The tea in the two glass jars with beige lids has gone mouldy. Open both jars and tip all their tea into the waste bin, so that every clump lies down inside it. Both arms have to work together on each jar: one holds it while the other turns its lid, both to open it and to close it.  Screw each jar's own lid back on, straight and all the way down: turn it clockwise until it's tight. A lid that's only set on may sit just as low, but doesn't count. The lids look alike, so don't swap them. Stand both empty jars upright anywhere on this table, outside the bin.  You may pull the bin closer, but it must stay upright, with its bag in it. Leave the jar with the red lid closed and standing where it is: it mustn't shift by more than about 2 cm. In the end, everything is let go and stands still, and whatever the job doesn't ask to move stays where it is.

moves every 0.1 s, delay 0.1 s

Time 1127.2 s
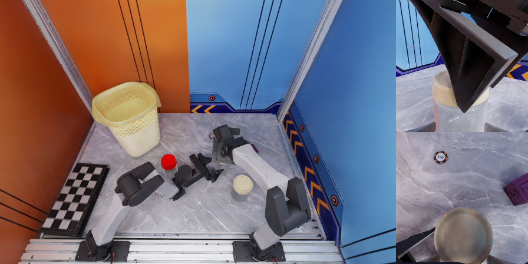C550 R529692368507585552599501484065 L525704374585493553553501415067

R499501498499509500490 L499507498
R499501498498509500490 L500507498
R498501498498509500490 L500506497
R500500500500500500490 L500506497
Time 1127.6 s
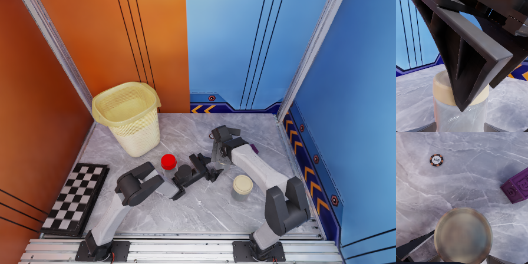C550 R528692368510584553598501479064 L525704374585493553553500415066

L500506497
L500506497
L500506497
L500506497
R500500500500500500490 L500506497
L500506497
L500506497
L500506497
L500506497
L500506497
L500506497
L500506497
L500506497
L500506497
L500506497
R500500500500500500514 L500503499499500502514
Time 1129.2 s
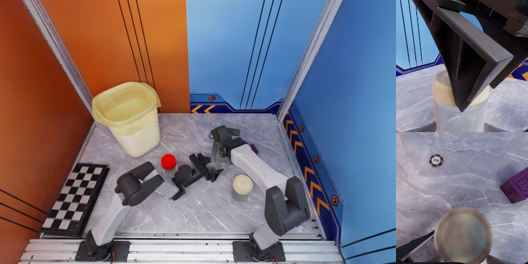C550 R528692368511584553598501479064 L525704374585493553553500415066

R500500500500500500510 L500500500499500502509
R500500500500500500508 L500500500499500502508
R504503493496499498500 L503480503504500496500
R506503487494499496500 L505459504507500491500
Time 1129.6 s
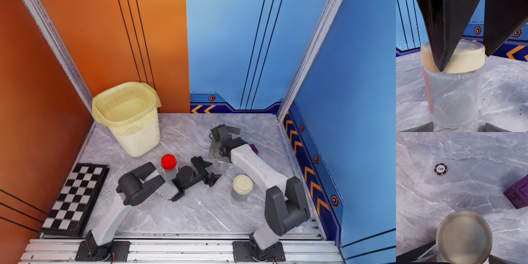C550 R527690372509582557597505478075 L523715372585507553553500415075

R506501485494498496500 L502459502506500492500
R506494483494499496500 L494459497503500496500
R506488481494499496500 L487459492501500499500
R507477477494499496500 L480456488498500502500
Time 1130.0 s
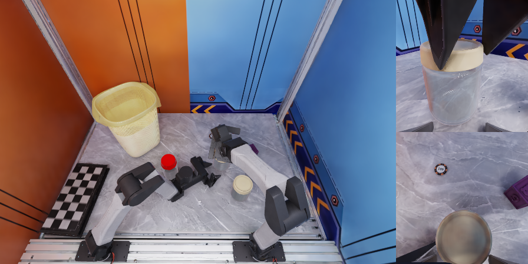C550 R527690371509582556597505478074 L520715370584511552553500415075

R506467476495499497500 L479452489498500503500
R506470478496499497500 L487453494
R510472476496499497500 L495451499503500496500
R513478474494499496500 L501449504505500493500
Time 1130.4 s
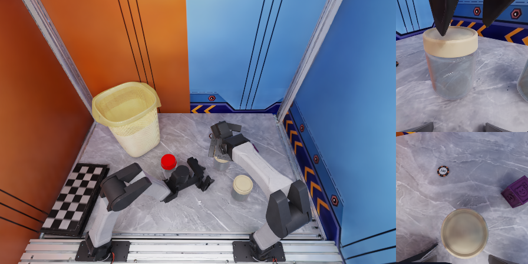C550 R527682369508582557597506478074 L513715365582527550552500415075

R514479473494499495500 L502447504506500492500
R513479475495499496500 L502447504506500491500
R512480477495499496500 L504446506507500489500
R511485479495499496500 L506446507508500488500
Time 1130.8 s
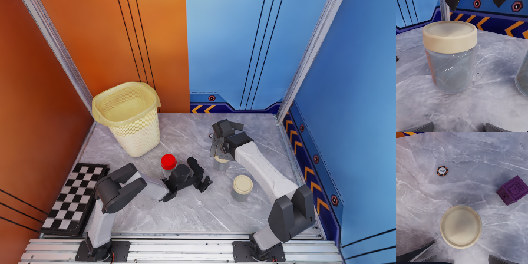C550 R528678367509582556597505478074 L511715363581532549552500415075

R511487480495499496500 L508446509509500487500
R512488479495499496500 L508446509509500487500
R513486479496499496500 L508446510509500487500
R513484480496499497500 L509446510509500487500
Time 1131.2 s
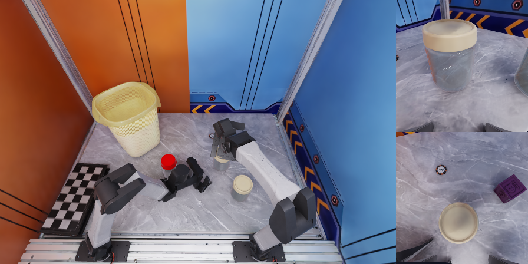C550 R529677365509583555597504478074 L511715363581533549552500415075

R512484481497499497500 L510446511509500487500
R510487482496499497500 L510449511509499486500
R510491483496499497500 L509457510508499488500
R509492484496499496500 L509468508507499490500
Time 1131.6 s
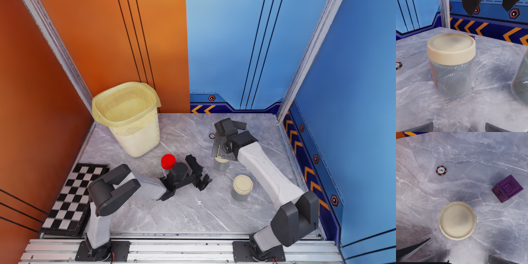C550 R529675364509583556597504478074 L511706364582526550552499415075

R509493485496499497500 L507479507506500493500
R509493485496499497500 L506484506505500495500
R509493485496499497500 L505487505504500496500
R508493486496499497500 L504491504503500497500
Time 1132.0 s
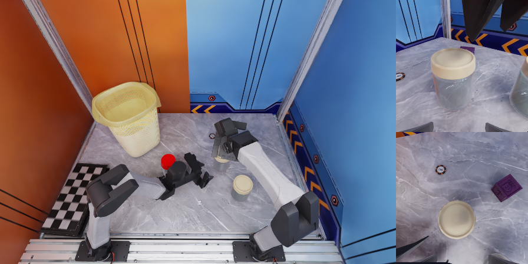C550 R530674363509583555597504478074 L512703365583521551552500415075

R507496489497499497500 L503494503
R506500491497499497500 L502497502
R504503494497499497500
R503503497498499498500 L500503500
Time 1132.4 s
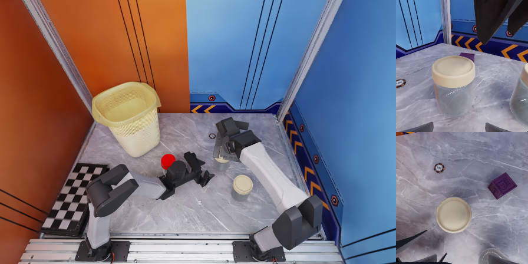C550 R531673360510584553598502478074 L513701365584518551552500415075

R501502500 L500504500
R500502501 L500504499
R500501502 L499504499
R500501502 L499504499
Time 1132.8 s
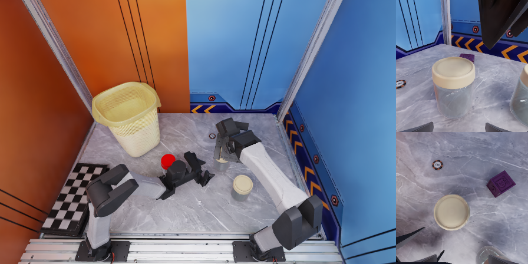C550 R531673360510584553598501479074 L513701365584518551552500415075

R500501502 L499505499
R500501502 L499504499
R500501502 L499504499
R500501502 L499504499
R500501502 L499504499
R500501502 L499504499
R500501502 L499504499
R500501502 L499504499
R500501502 L499504499
R500501502 L499504499
L499504499
L499504499
L499504499
L499504499
L499504499
L499503499
L499503499
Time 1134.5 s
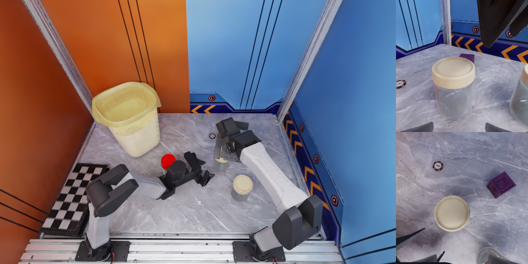C550 R531673360510584553598502479074 L513701365584518551552500415075

L499503500
L499503500
R500502499 L499503500
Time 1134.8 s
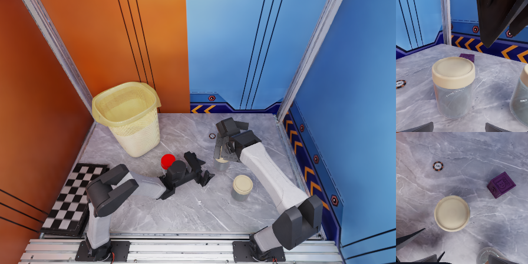C550 R531673360510584553598502479074 L513701365584518551552500415075

done
